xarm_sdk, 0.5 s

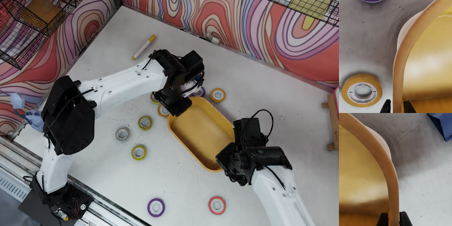R 312 -112 52, 7 11 -99, -35 -93 -13, 12. L 394 108 54, -2 -14 -99, -35 -93 13, 12. Camera 142 -12 742, 32 18 -93, 47 -88 -1
right.set_servo_cartesian([312.2, -112.3, 52.4, -172.7, -1.7, -21.0])
right.set_gripper_position(113)
left.set_servo_cartesian([394.2, 108.0, 54.0, 172.3, -1.9, -20.5])
left.set_gripper_position(109)

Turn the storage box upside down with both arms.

right.set_servo_cartesian([312.2, -112.9, 52.9, -172.6, -2.1, -21.1])
right.set_gripper_position(0)
left.set_servo_cartesian([396.6, 106.9, 57.1, 172.6, -2.5, -20.5])
left.set_gripper_position(0)
